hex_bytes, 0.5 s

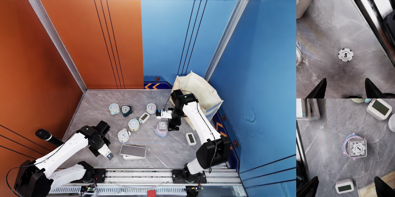R 134 690 382, -26 97 3, 11 0 99, 93. L -290 813 260, 0 100 1, -64 1 -77, 61. Camera 901, 0 76 65, 100 0 0

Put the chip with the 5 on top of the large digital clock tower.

8008008008008008000067FB7F492C8017FE8015C7
